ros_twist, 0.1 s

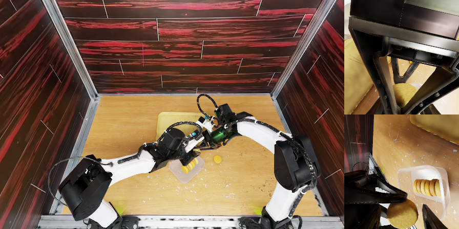R 288 -45 143, -18 78 -60, 29 -54 -79, 57. L 276 -32 140, 39 -70 -59, -87 -49 1, 41. Camera -116 57 885, 62 1 -78, 1 -100 -1

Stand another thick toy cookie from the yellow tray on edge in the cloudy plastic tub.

right_twist: {linear: {x: 0.019, y: -0.100, z: 0.055}, angular: {x: -0.14, y: -0.05, z: 0.01}}
right_gripper: {position: 0.058}
left_twist: {linear: {x: 0.000, y: 0.000, z: 0.000}, angular: {x: 0.00, y: 0.00, z: 0.00}}
left_gripper: {position: 0.034}
